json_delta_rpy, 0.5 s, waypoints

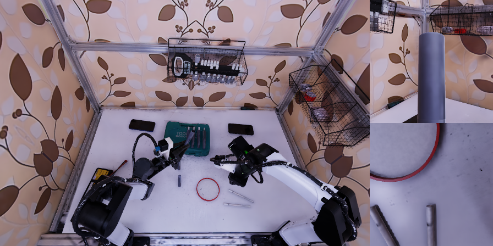R 229 -142 116, 6 15 -99, 87 -50 -3, 23. L 314 66 254, 52 -82 26, -85 -53 1, 13. Camera -107 92 909, 63 -3 -77, -2 -100 3

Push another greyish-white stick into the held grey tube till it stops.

{"right": {"position": {"x": -14.0, "y": -20.6, "z": -6.9}, "rotation": {"roll": -8.2, "pitch": 3.2, "yaw": 2.3}, "grip": 0.25}, "left": {"position": {"x": 0.0, "y": 0.0, "z": 0.2}, "rotation": {"roll": 0.0, "pitch": -0.1, "yaw": 0.0}, "grip": 0.00}}
